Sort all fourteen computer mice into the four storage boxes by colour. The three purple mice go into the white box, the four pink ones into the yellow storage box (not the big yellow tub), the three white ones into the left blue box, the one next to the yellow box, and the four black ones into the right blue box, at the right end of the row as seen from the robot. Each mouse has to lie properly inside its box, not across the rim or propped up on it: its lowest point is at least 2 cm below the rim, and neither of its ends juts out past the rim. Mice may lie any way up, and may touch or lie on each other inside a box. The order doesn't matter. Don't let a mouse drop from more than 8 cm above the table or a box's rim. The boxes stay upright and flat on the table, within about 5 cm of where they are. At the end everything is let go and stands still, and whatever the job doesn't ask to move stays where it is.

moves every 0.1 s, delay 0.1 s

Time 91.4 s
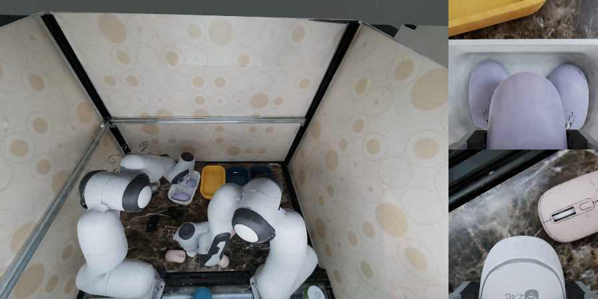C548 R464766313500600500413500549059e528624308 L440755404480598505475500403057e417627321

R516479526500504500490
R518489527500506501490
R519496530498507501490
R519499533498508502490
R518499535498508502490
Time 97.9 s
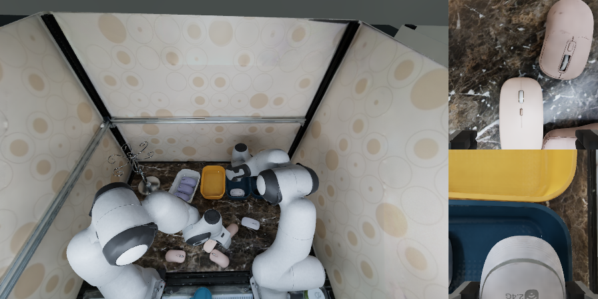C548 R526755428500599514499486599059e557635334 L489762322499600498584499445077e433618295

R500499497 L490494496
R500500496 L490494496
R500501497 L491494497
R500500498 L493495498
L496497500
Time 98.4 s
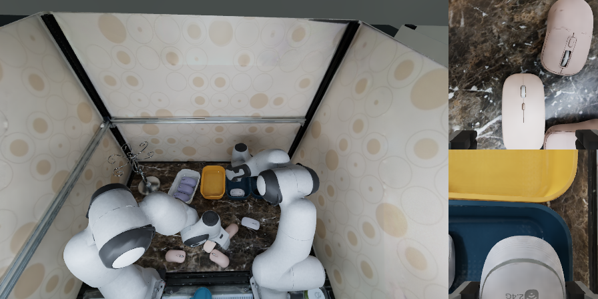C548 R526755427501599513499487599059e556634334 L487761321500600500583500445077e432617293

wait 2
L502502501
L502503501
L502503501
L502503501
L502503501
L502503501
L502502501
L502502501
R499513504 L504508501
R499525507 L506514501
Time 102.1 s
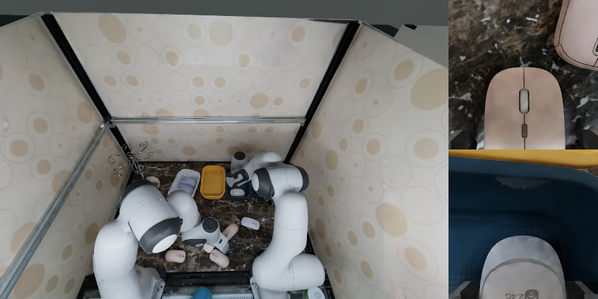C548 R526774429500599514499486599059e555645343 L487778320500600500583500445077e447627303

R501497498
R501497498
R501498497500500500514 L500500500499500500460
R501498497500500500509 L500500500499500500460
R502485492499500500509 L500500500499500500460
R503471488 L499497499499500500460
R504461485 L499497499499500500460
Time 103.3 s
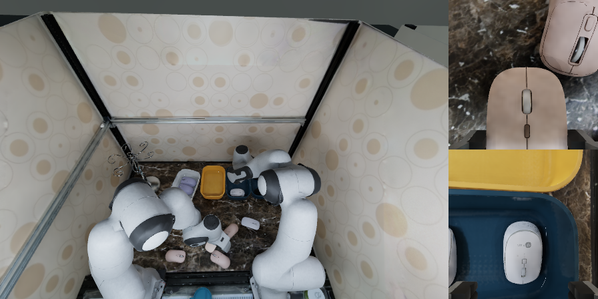C548 R530752424502599515500485599077e558631330 L491769322503600497582496443055e440623303

R524463456495499503500 L485464531502511501490
R520470460495499503500 L485480524501510502490
R518471462496499503500 L488490519498511502490
R517471463496498503500 L492494520497511502490
R515472466497498503500 L495494520497511501490
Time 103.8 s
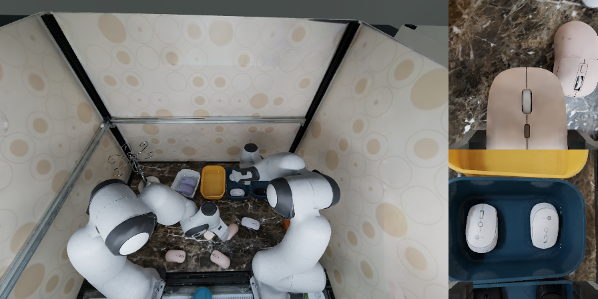C548 R540740411503599511501489599077e560620314 L488761333503600500575498434055e430618300

R516470466497498503500 L497495523497511501490
R517468466497499503500 L498497524497511500490
R516469467497498503500 L498499522496510501490
R516468467498498503500 L499501522496511500490
R516468466498498503500 L500501522496511500490
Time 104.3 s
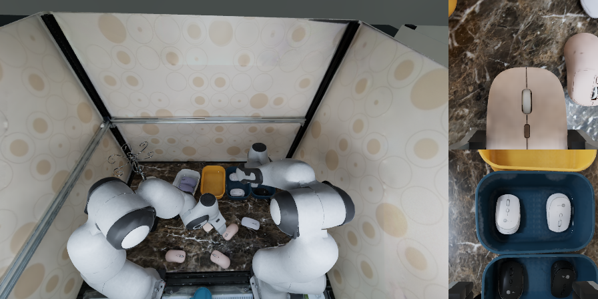C548 R548729401503600507501492600077e558614299 L487759343503600500566498425055e429619303

R514470468498498503500 L500501521496511500490
R516469467498498503500 L500499522495511501490
R517468467498498503500 L500498523495511501490
R516470469498498503500 L501497522495511500490
R516468469499498504500 L501494522496511500490
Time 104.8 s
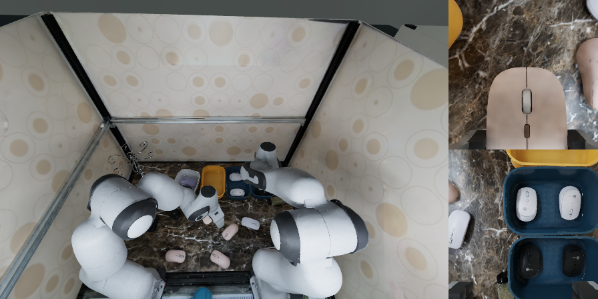C548 R555718390504600504501496600077e555611283 L486760353503600498557497418055e428621308

R516468468499498504500 L501491522495511500490
R514470470499498504500 L501490519495510500490
R514469469499498504500 L501487519495511499490
R514468469499498505500 L501485519495511499490
R512470470500498505500 L501485517495511499490
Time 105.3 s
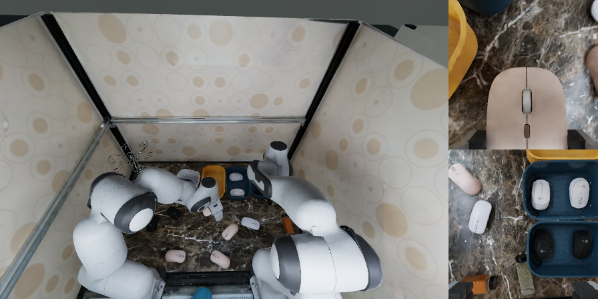C548 R564707379505600501502499600077e553611268 L486757362503600496547495412055e426622311

R513469470500497505500 L501486519495511500490
R513469469500497505500 L502488520495512499490
R512470471500497505500 L502490519495511499490
R506479480500497505500 L502493523494512499490
R501488489501497504500 L502495527494513499490
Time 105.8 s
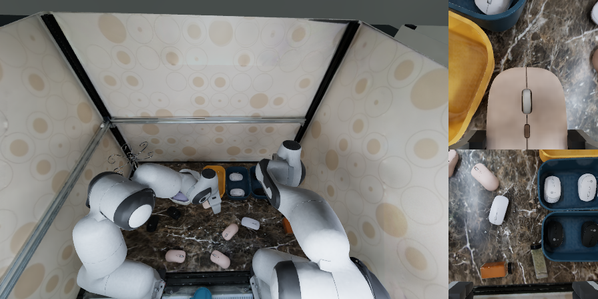C548 R571696368503600499503501600077e551614255 L486753371502600495536495407055e424623314

R496496497501496504500 L503496531494515499490
R494500500501496504500 L503497534494516499490
R494500502500496504500 L503498536494516499490
R494499502501496504500 L502499537494517499490
R495499503501497504500 L502499536495516500490
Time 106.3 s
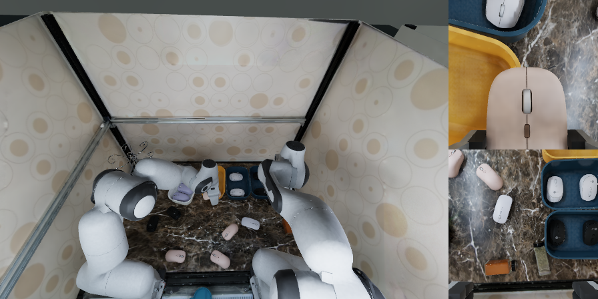C548 R571696367502600499501500600077e550615252 L486753384502600491520490403055e423628320

R496499502501498503500 L502500532496515500490
R498499502 L502499527496514500490
R499499502 L501498517497511500490
L500498514497509501490
L499498511498508501490
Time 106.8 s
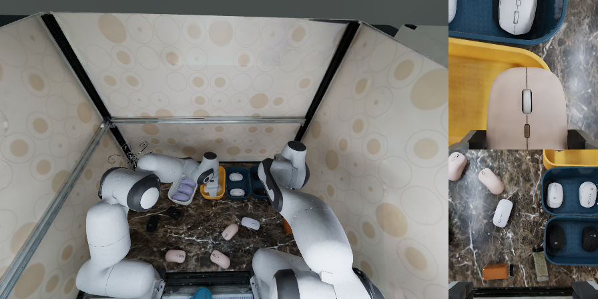C548 R570696367499600500499500600077e550615252 L486754393502599488509488401055e423633327

L499497510498508501490
L499497510498508501490
L498497510497508501490
L498497510497508501490
L499497510498508501490
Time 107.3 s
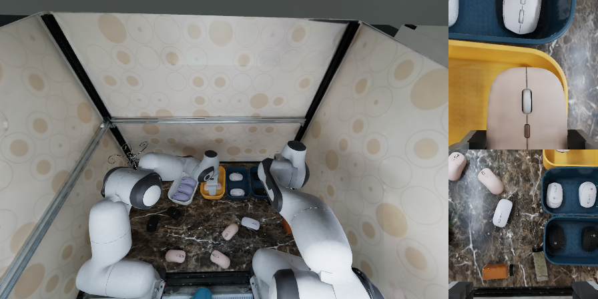C548 R570695367500600500499500600077e550615252 L486756397501599487504487401055e423636330

L499497507498507501490
L499495504498506501490
L499494501498505501490
L499493500498505501490
L499492500499504501490
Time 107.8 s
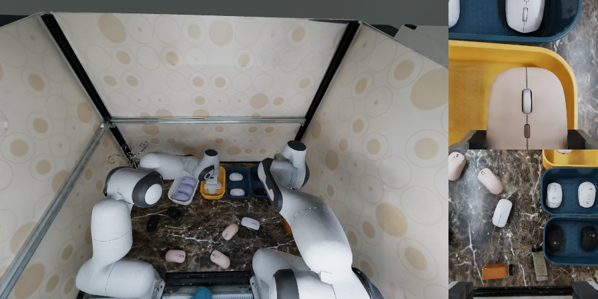C548 R570695368500600500499500600077e550615252 L486757399501599487502487401055e423638331

L499492500499504501490
L499493500499503501490
L500494499
L500495498
L501496497
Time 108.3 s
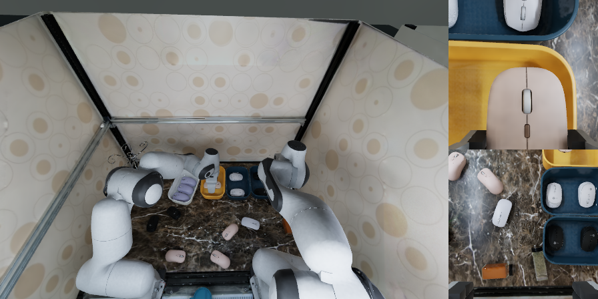C548 R570695368500600500499500600077e550615252 L486755399499599486499486401055e423638331

L500497497
L499498498
L498498499
L497498499
L498498499
L498499498
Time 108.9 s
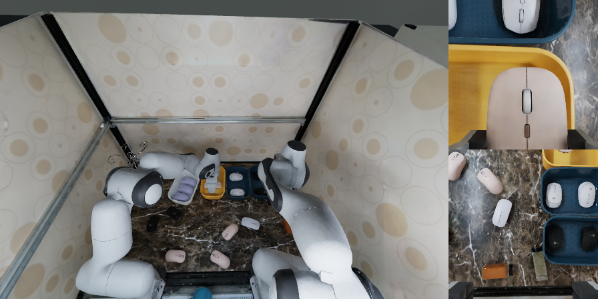C548 R570695368500600500499500600077e550615252 L486755399499599485498485401055e423638331

L499499498
L499500498
L499500497
L499501498
L499500498
hold
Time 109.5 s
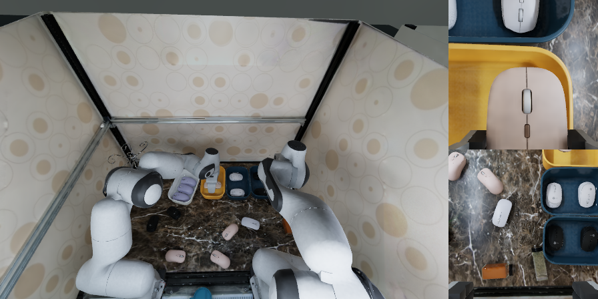C548 R570695368500600500499500600077e550615252 L486755399499599485498485401055e423637331

hold
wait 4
L503513504
L505526507
L506538508
L506548509
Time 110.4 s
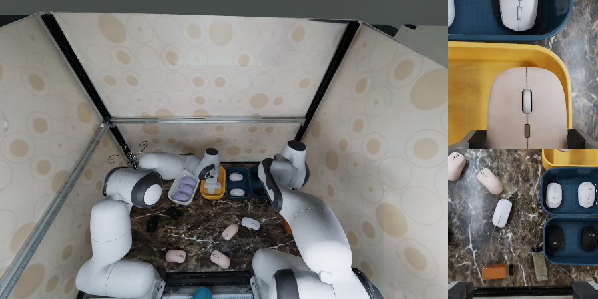C548 R570695368500600500499500600077e550615252 L486757398499599485497485401055e423638332

L505554506
L504555504
L505542505
L506528507
L507516509501499500514
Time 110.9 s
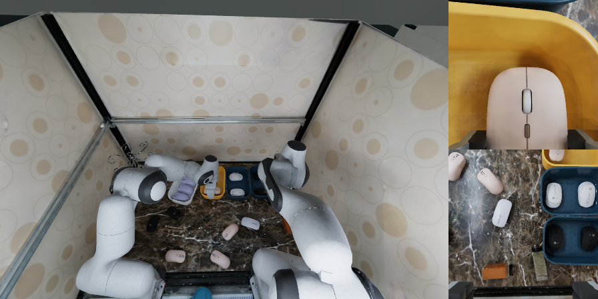C548 R570695368500600500499500600077e550615252 L485771397500599484497484401055e424644337

L507509511502499500509
L506507510502499500509
L504507506
L502507502
L500505500
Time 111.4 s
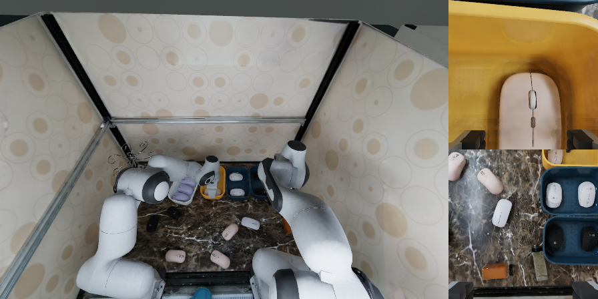C548 R570695368500600500500500600077e550615252 L487773399500599486498486401064e426647338

L499502499
L497479497
L496456495
L500443488500498500500
L503435478499495501500
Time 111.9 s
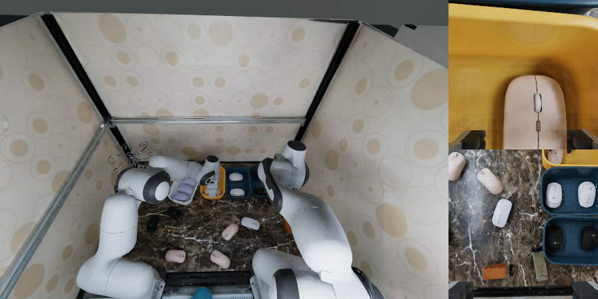C548 R570695368500600500500500600077e550614252 L488769401500599488498488401063e426645337

L505447464499491501515
L506464452498489500515
L505480445498487500510
L506490444499486500500
L507493445500485499500
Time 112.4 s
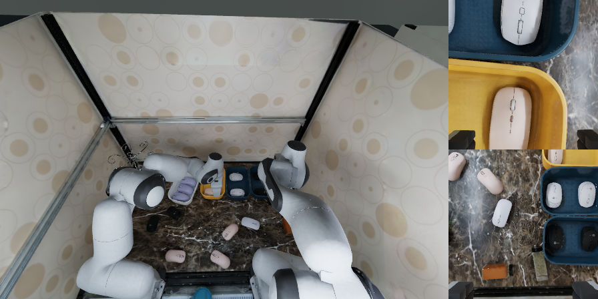C548 R570695368500600500500500600077e550614252 L493757392500599490510490401076e426636329

L508492447500485499500
L507490448500485500500
L506489450500485500500
L506490451501485500500
L505491451501485500500
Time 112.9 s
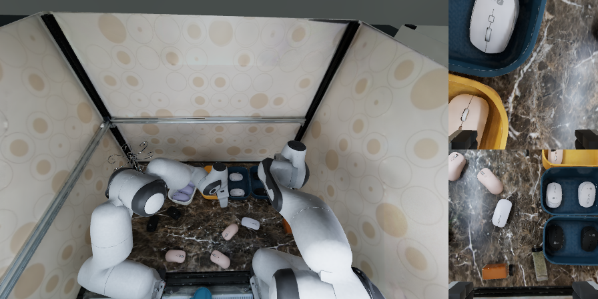C548 R570695368500600500500500600077e550614252 L500758377502600492527492404076e430632323

L504493451501485501500
L503494452501485501500
L502495454501485501500
L502495455502485501500
L501495455502485501500
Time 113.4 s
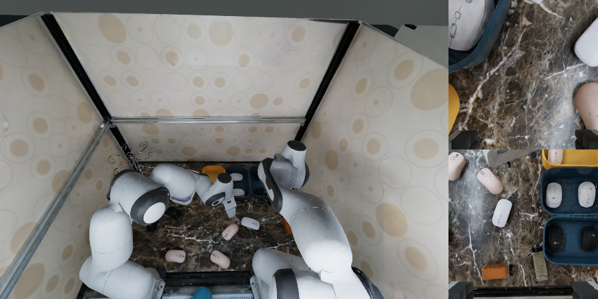C548 R570695368500600500500500600077e550614252 L507759362503600495544494410076e434629317

L501496456502485502500
L501496456502485502500
L501496457502485502500
L500496460502486502500
L497495465502488502500
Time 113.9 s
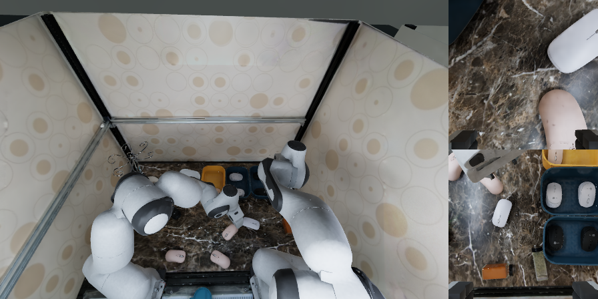C548 R570695368500600500500500600077e550614252 L513761348502600496559496420076e439628312

L495495471502490502500
L491494481502493502500
L490494485502495501500
L489494487502495501500
L489494487502495501500
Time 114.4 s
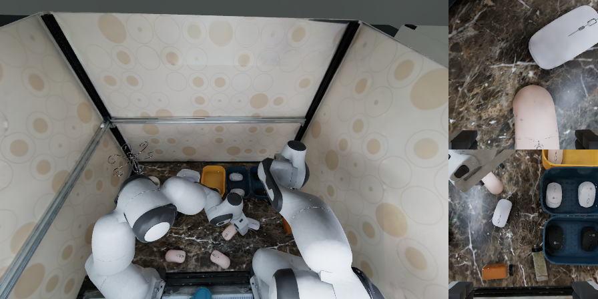C548 R570695368500600500500500600077e550614252 L516761341502600497567497425076e442627309

L489495486502496502500
L490494486502496502500
L490494486502497502500
L490494486502497501500
L488494489502497501500
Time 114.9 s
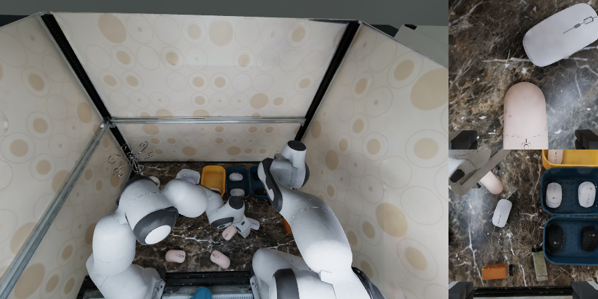C548 R570695368500600500500500600077e550614252 L517762337501600498570498429076e443627308

L487494492
L486493495
L486493497
L486493497
L486493496
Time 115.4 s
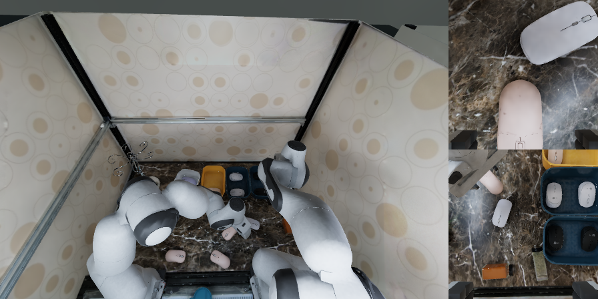C548 R570695368500600500500500600077e550614252 L517762336501600498571498430076e444627307

L487493496
L491494496
L495496497
L499498499
hold
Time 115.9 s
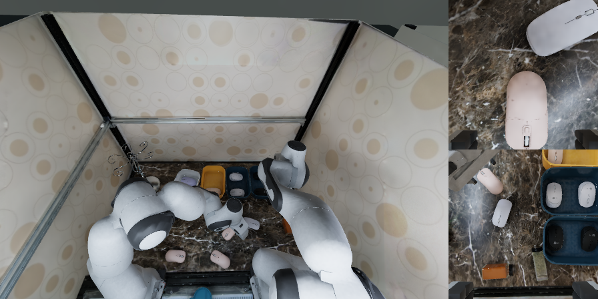C548 R570695368500600500500500600077e550614252 L514760335500600500571500430076e442625304

L502503501
L502503501
L502503501
L502503501
L503503501
L503503501
L503503501
L503503501
L506515501
L509526502499501500500
L510535502
L510541503
